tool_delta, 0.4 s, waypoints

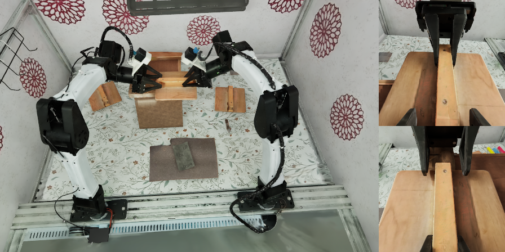R -23 613 578, -88 47 -7, -4 6 100, 19. L -126 605 576, 96 29 3, 5 -6 -100, 51. Camera 861, -2 85 53, 100 2 0

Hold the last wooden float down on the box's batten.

R498499502500499501481 L492501504500498499499
